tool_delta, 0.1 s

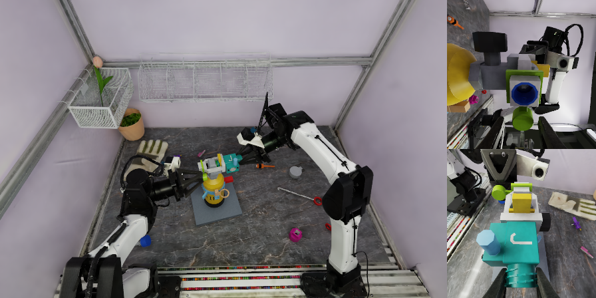R 61 613 459, -84 51 -21, -25 -2 97, 33. L -79 617 383, 93 1 36, 0 -100 2, 35. Camera 878, 0 77 63, 100 0 0

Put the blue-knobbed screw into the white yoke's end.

R501500504500501499467 L515485473507511506503
